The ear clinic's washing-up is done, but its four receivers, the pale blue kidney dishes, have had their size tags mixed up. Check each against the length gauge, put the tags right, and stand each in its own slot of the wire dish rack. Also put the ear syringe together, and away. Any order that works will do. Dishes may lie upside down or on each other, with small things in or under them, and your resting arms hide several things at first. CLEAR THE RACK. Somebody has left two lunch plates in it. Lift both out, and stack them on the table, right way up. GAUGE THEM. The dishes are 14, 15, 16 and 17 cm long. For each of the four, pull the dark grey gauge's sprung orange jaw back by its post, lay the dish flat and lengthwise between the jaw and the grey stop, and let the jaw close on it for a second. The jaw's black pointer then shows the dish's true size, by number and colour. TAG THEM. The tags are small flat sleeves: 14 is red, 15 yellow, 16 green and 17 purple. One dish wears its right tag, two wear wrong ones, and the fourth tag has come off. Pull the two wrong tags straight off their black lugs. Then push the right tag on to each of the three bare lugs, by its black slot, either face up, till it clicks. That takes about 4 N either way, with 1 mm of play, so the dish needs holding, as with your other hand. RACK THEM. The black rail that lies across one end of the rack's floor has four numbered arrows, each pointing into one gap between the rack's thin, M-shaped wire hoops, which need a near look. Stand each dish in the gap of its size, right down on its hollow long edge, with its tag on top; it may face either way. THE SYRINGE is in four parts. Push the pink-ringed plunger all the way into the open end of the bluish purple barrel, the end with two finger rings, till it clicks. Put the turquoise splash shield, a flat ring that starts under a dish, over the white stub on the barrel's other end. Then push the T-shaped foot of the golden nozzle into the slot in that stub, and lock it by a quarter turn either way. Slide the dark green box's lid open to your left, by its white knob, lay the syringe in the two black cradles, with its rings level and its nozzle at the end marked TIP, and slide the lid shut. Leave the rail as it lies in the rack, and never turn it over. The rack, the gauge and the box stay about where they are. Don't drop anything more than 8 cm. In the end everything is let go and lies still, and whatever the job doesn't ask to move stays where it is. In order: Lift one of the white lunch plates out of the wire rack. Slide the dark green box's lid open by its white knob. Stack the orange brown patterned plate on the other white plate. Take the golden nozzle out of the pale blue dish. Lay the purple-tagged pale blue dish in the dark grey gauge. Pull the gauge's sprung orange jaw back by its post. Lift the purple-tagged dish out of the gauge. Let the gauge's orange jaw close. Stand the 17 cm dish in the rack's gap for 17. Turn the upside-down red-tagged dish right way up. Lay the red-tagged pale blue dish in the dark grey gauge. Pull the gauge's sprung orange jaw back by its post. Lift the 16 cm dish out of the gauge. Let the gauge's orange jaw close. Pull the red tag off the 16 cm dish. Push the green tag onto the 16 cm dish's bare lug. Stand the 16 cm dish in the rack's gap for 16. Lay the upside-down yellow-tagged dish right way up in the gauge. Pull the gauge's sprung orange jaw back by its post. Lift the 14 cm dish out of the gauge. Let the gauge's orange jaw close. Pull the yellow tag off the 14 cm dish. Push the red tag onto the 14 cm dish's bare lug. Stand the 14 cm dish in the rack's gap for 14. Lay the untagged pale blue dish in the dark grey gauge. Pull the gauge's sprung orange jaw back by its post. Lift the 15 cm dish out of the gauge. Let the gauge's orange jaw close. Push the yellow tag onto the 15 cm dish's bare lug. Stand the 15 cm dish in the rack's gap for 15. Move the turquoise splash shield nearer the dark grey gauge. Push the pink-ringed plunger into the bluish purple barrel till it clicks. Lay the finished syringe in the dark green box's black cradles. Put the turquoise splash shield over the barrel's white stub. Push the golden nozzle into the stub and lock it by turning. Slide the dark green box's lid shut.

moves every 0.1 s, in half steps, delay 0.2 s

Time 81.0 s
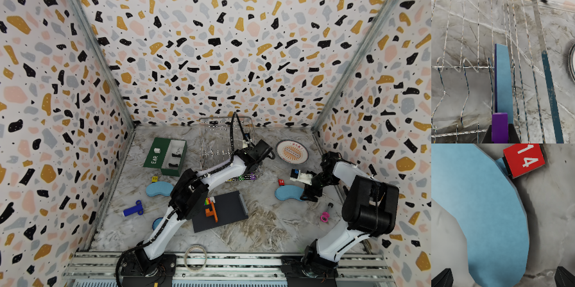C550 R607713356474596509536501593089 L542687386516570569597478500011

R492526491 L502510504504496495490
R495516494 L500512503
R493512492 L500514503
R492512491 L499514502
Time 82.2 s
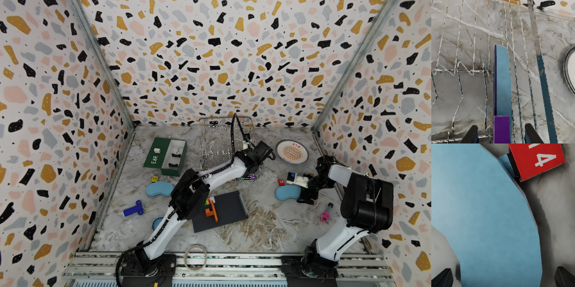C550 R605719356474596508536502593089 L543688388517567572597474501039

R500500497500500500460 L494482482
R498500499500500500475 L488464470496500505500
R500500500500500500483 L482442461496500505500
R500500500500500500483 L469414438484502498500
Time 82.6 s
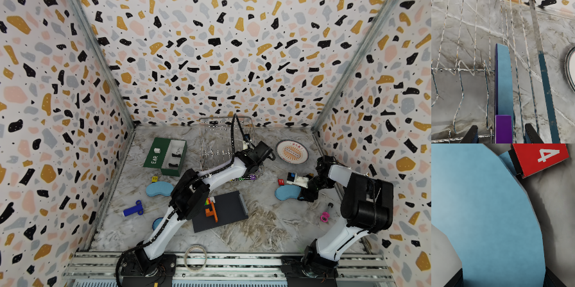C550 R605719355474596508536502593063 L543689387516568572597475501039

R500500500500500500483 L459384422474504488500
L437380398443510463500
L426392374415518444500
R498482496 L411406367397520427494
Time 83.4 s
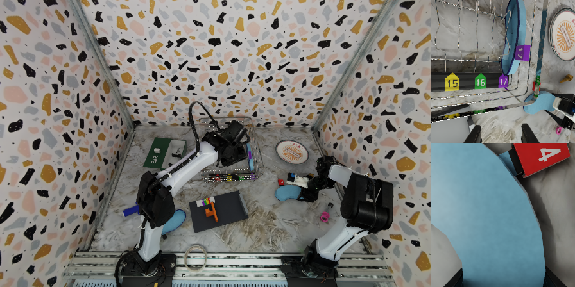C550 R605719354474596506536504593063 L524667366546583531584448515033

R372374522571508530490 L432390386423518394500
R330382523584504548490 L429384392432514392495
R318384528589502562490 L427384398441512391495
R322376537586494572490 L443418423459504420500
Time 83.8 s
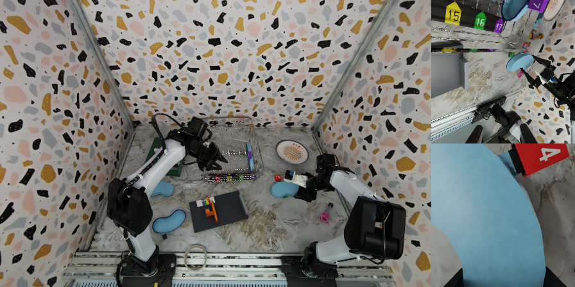C550 R592703352470592524536488592063 L508659354578563499558429541031

R322364534583486579490 L455448450475498448500
R320350523578472586490 L481458470489502469500
R319340514577464590490 L494460478494504478500
R322326501576452592490 L499458482498506480500
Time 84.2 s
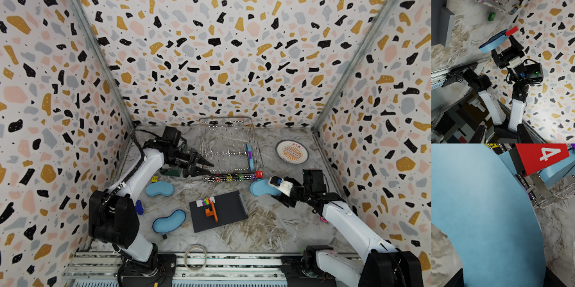C550 R563693350444567549538468587063 L497654346593536493533426558027

R323312489576442595490 L501460483496506482500
R334312480573434592490 L501462483496504482500
R334316462570426592490 L501462483496504482500
R359370469550438569490 L499466484497504485500
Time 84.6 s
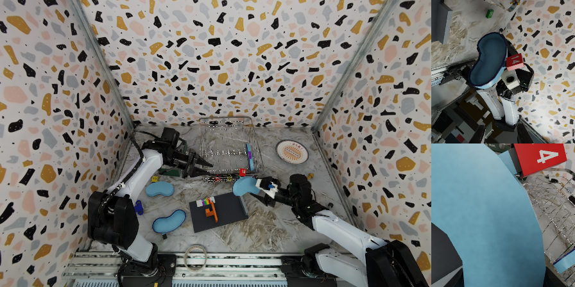C550 R537682349417533546533463587063 L496654345594534493531425559027

R382422476532450547490 L501472486497504488500
R424428487529468535490 L500482490498502493500
R468410503531486529490 L502488494
R490400510535494527490 L500492497
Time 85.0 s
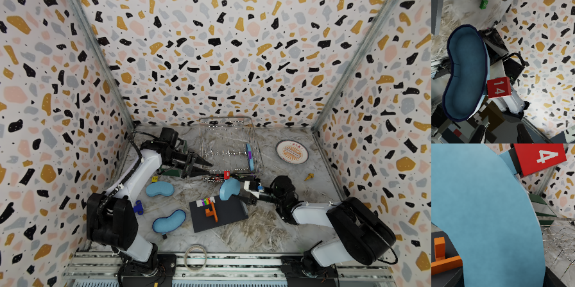C550 R516680345404513524519466592063 L496650344596528491528425560027

R494414511530496521490
R495426509526498518490
R497432510523500516490
R497438510522500514490
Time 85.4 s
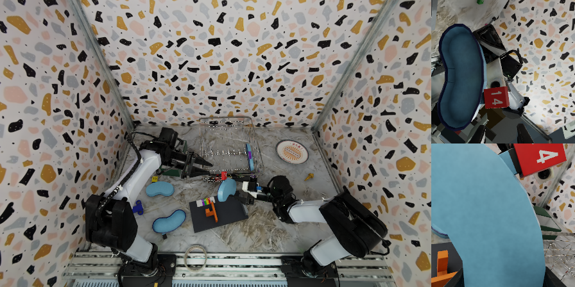C550 R513676344402506520517463591063 L496649343596527490527424560027

R499454507517500511490
R502470504511500509490
R503486502506502505490
R502496501
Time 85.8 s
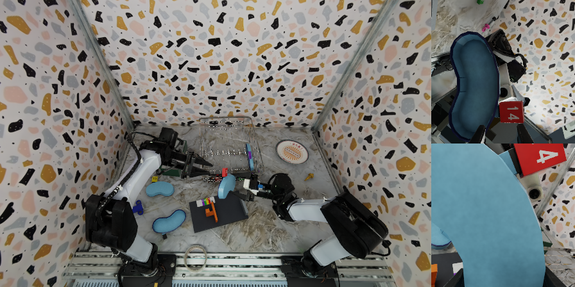C550 R513668345402499520518457588063 L496649343596527490527424560027

hold
R502506501
R502508501
R502506501
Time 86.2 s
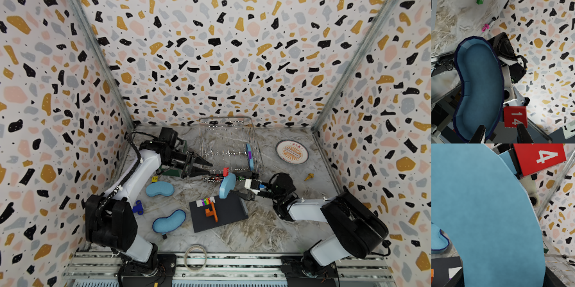C550 R513666345402496519519455587063 L496649343596527490527424559027

R502506501
R502506501
R502508501
R500506500
R501506498
R501506498
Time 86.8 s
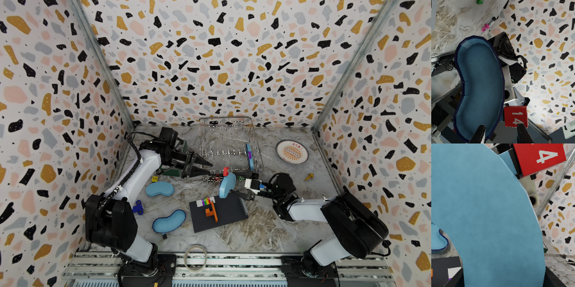C550 R513666345402496520519455587063 L496649343596527491527424559027

R500506497
R500506497
R500506497
R500504497
hold
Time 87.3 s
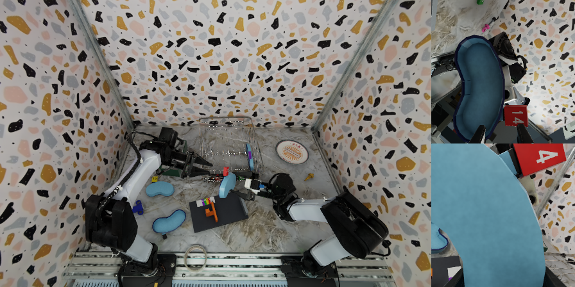C550 R513667345402497520520455587063 L496649343596527491527424559027

hold
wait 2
L514502505501500498500
L527502508502498497500
L559502513506494492500
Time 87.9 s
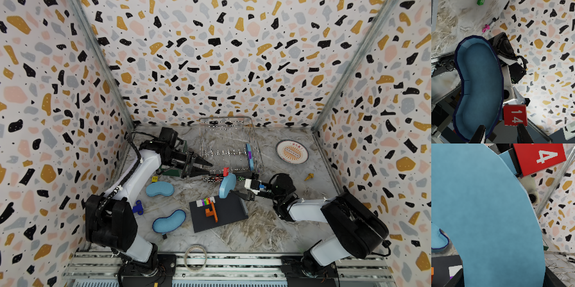C550 R513667345402497520519455587063 L496649343596527491527424559027

L585504511507490488500
L592504506507490488500
L583494514509490489500
L558502507506494495500
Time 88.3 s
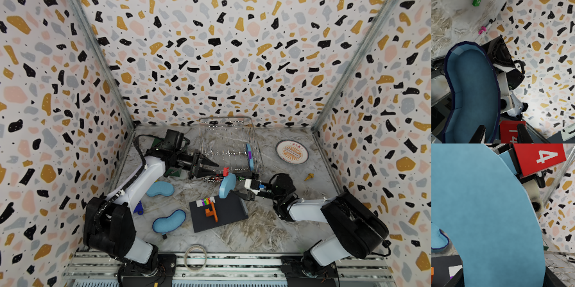C550 R513667345402497520519455587063 L504651343596525493525424560027

L541520489503502500500
L523526487
L517524485
L517518485
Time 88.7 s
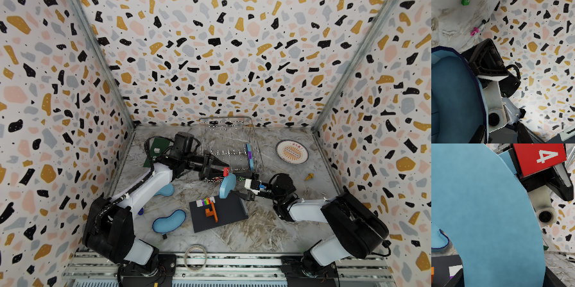C550 R513667345402497520519456587063 L512651344597524496522423559027

L515518484
L515518484
L514514485500506500500
R500496503 L511512486497506500500
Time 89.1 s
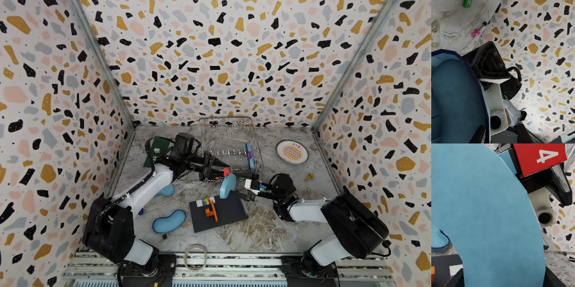C550 R513668345402498520519456588063 L512652344597524496522422559027

R499494504 L505508494
R498496503 L494500508500498500473
R499496502 L491498508500498500473
R498496503 L494498505500498500490
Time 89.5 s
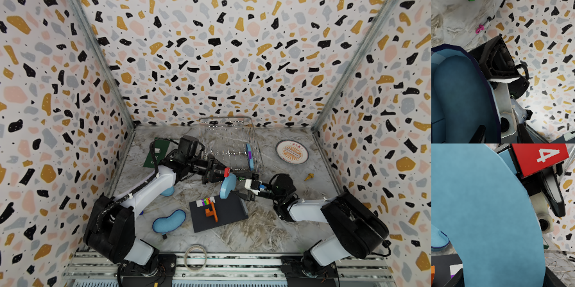C550 R513668345402498520519456588063 L515654341597525492524423559027

L495496506
L495496506
L496496505
R499498502500500500520 L496496505
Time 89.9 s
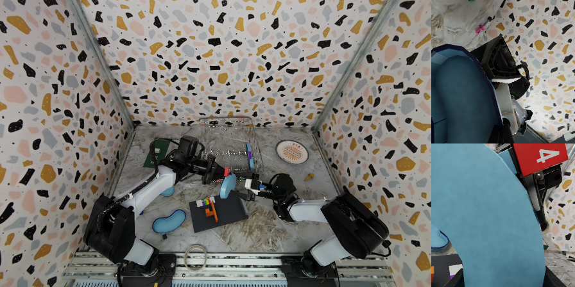C550 R513667345402497521520456588063 L515654341597525492524423559003

R500498500500500500520 L496498505
R502498501500500500516 L498498503
hold
R501504498 L502496497
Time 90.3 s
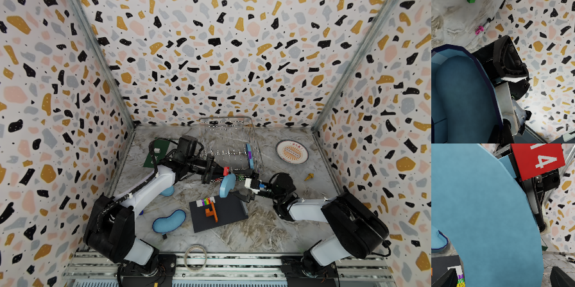C550 R513667346402497521520455587081 L514654342597525493524423560003

R500504497 L502496497
R511504493 L502496497
R520504490 L504496498
R542506479498496499500 L503496500
R562512472498492499500 L503496500
R559516470497492498500 L503496500
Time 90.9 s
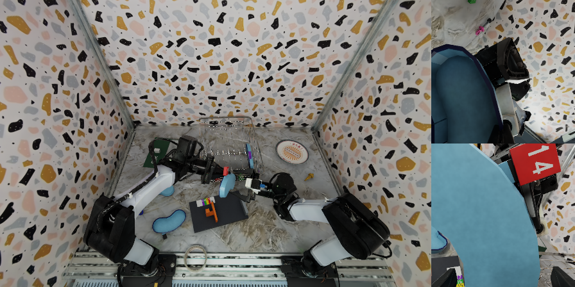C550 R514666345402496521520455587082 L514654342597525493524424560003

R543514470497490498500 L500496500
R537520478491496493500 L509492495515504504498
R545530492483502489500 L518490486528510509498
R581558500463514476500 L541488471560522521498
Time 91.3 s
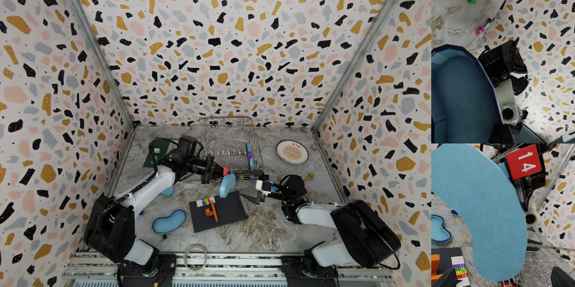C550 R523665344402496520520454586082 L514654342597525493524423560003

R613586502443520466500 L556492457587532532498
R639596494431522469493 L565512452605542538498
R646604485419518477493 L564536456614548543498
R643596485414522487491 L564568466615550541498
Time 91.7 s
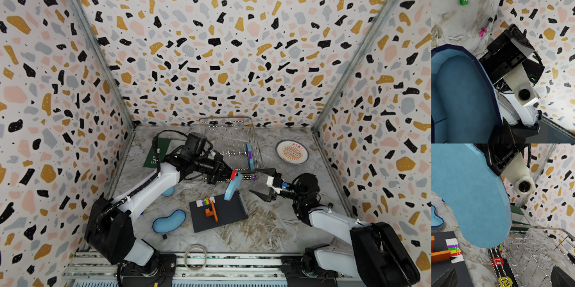C550 R538667348406506533528459587081 L522649336593534489536411530003

R640582482415528492495 L565584475615554538498
R638588478406542478490 L566590478613558534498
R634600475396556465493 L570582481614562530498
R630608472388566448489 L570578481612566526498
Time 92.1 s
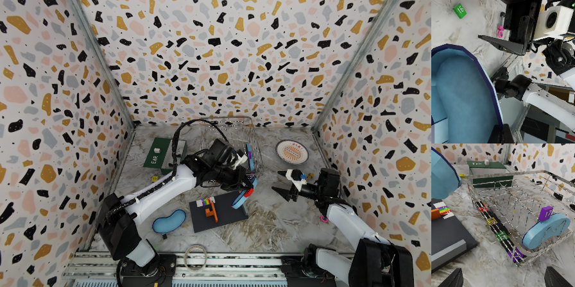C550 R566677354417528549545482587069 L535657326582555487549419469003

R636612472386572442493 L570574481609570526498
R623604472389574437489 L572584482607574525498
R609594471393576435493 L572592485604574525498
R552580456399574434489 L572614485600574522498
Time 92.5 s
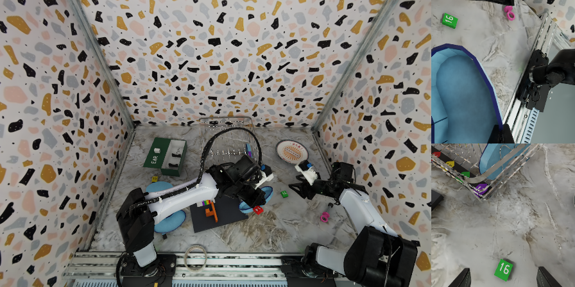C550 R590689356448568552571502570056 L546670318569571489536453420003

R506570449403572435493 L579626490598574518498
R464556455426546458493 L579626496589570513498
R449542468448524479500 L575622498583564511498
R471526469466514491500 L554594496555544507498
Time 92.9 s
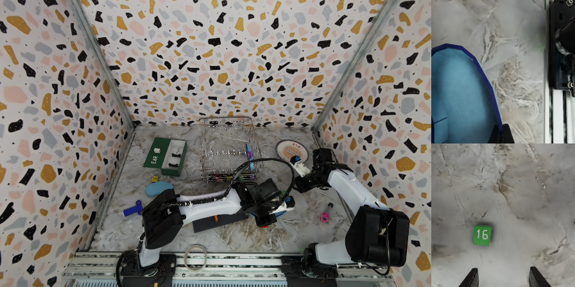C550 R595699355486596525589501546043 L557690312555583496501494400003

R489514471477510497500 L538564494532524505498
R501510470481506498500 L526522502517508498498
R501510470483502499500 L523498513513502493498
R499510472484500501500 L519490518512498491498
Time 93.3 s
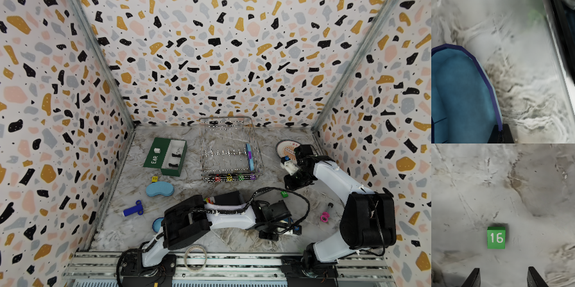C550 R590702354493599515592501539041 L562708306547588500475514404003

R498512473484500501500 L516492518509498492498
R498510476487500500500 L513494515508498493498
R498508483490500500500 L512494514508496493498
R497504490 L510496513506496495498
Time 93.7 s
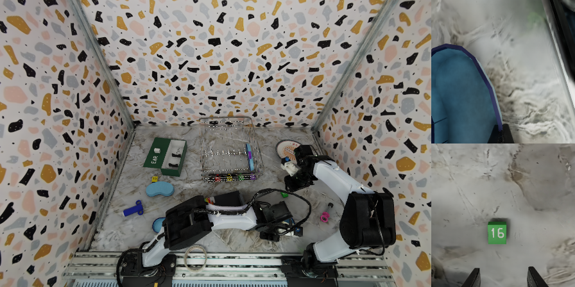C550 R591703352494599511592502538041 L564708307548588501474516405003

R498502496 L505498509
L502502504
hold
L498504499
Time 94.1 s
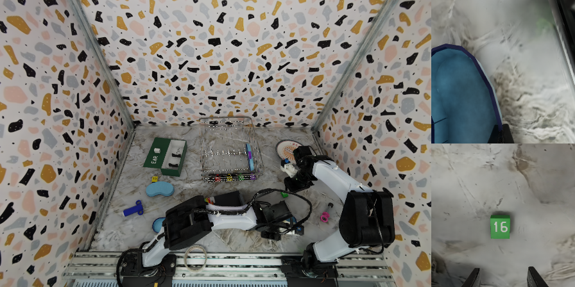C550 R591704350494600507592503538041 L565707308551586505476520405003

L497506498
L497506498
L497506498
L497506498
L497506498
L497504498
L497504498
L497504498
L497502498
R497514508503502500500 L498512499
R492528514 L498520499500502500498
R488550521506504502500 L500530500
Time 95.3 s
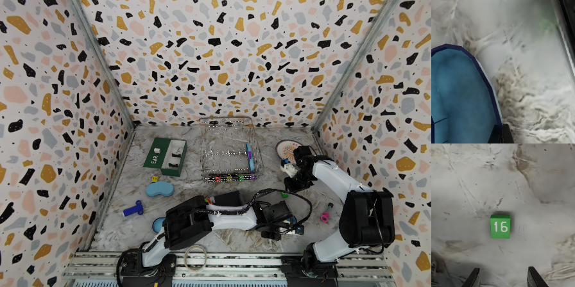C550 R591704350494600507592503538041 L565707309551586505476520405003

R490570523506506502500 L500538500500504497498
R495574514504506501500 L497540500498504499498
R497566508 L493538499499504502498
R498552496500502500500 L497522500
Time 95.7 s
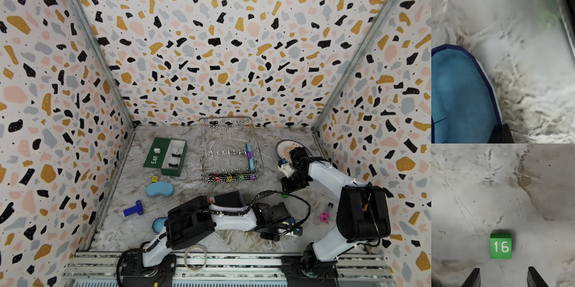C550 R589710353494599510593502537041 L565712309550586505476520405003

R499546484496500499500 L499508502
R501534483493500499500
R502524481
R502514484
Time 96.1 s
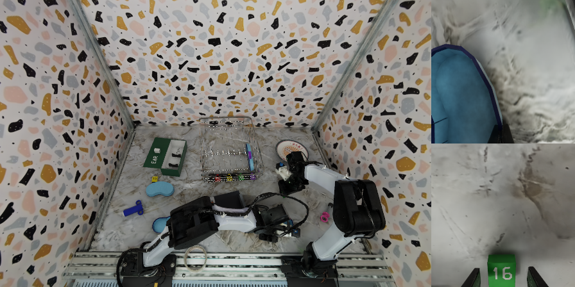C550 R588717354493599510593502537041 L564715309550587505475519405003

R501512486
R502512484 L496502502498502499522
R502512484 L496502502498502499522
R501510486 L496502502498502499516
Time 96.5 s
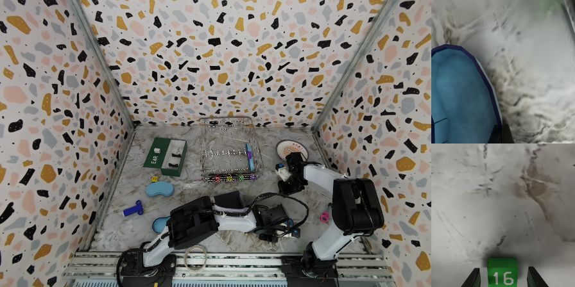C550 R588718354494599509593503537041 L565715308550586505475520405005

R502506491
R502502497
hold
L493484499500500503500
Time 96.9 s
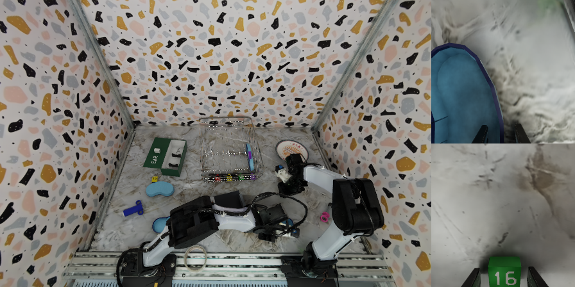C550 R588719352494600508593503537041 L564716309551586503474519405023

L487470497
R500500500500500500475 L462442506498498503500
R500500500500500500475 L438412515493496502500
R500500500500500500487 L405402540488492493500
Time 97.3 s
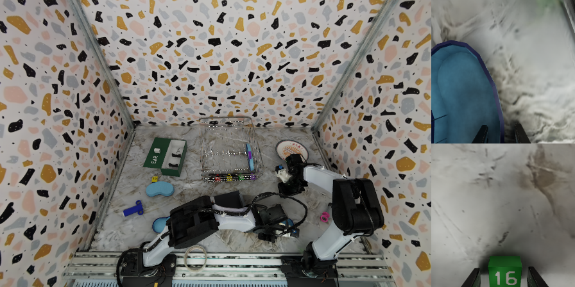C550 R588720352494600507593503537035 L564716309550587503473519405023

R501500498500500500492 L385408563483490487500
R500500500500500500492 L370430569481490482507
R500500500500500500492 L370444563480490480507
L366452543481492475507
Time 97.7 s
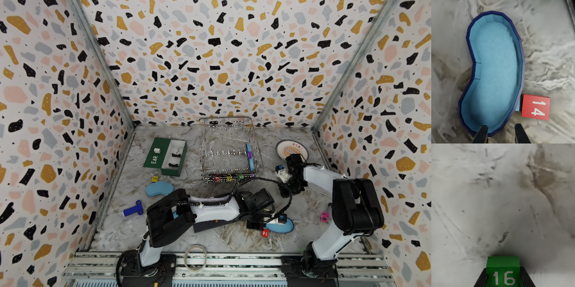C550 R588720352494600507593503537024 L549703318553585502481514403025

L368448529485492471500
R501486496 L365448517489492466506
R501470493497500500490 L365450507491490463500
R503432480493474499490 L364462486493488457507
